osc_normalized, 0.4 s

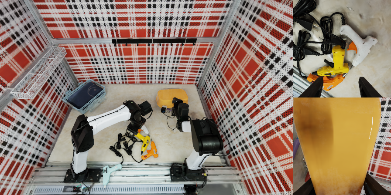R 445 -279 125, 95 7 -32, 32 3 95, 70. L 242 -12 118, 3 -3 -100, 85 -53 4, 56. Camera -126 -69 881, 64 0 -77, -1 -100 0

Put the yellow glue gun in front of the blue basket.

[-0.001, 0.003, 0.001, 0.000, 0.000, 0.000, 0.32, -0.004, 0.000, -0.002, 0.004, 0.001, -0.002, -0.28]
